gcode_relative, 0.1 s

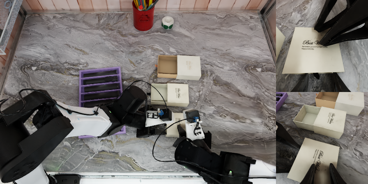R 182 -137 50, 76 19 -63, 24 -97 -1, 27. L 193 -71 16, -8 -81 -57, -100 6 5, 43. Camera 29 8 693, 40 1 -92, 0 -100 -1

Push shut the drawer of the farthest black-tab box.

T1 G91 G1 X0.0 Y0.0 Z0.0 A0.0 B0.0 C0.0 S26.6
T2 G91 G1 X0.0 Y0.0 Z0.0 A0.0 B0.0 C0.0 S42.9
